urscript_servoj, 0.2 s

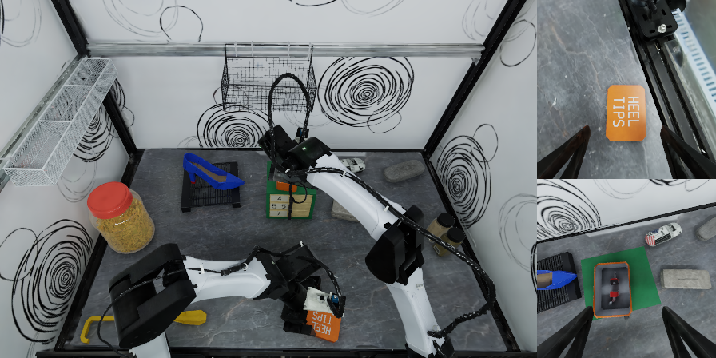R joints 40 129 133 -69 29 48, 450 -27 210, 60 -14 -79, -24 -97 -1, 88. L joints -62 99 55 -20 24 40, 116 -64 61, -17 -55 -82, -95 30 0, 90. Camera -117 58 861, 64 -1 -76, 0 -100 1
servoj([0.6906, 2.2574, 2.3141, -1.1958, 0.5133, 0.8318]) # right
rq_move(14) # right
servoj([-1.0878, 1.7328, 0.9590, -0.3432, 0.4118, 0.6909]) # left
rq_move(9) # left

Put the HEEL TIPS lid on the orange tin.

servoj([0.5550, 1.9749, 2.0555, -1.1989, 0.3212, 0.8778]) # right
rq_move(13) # right
rq_move(7) # left
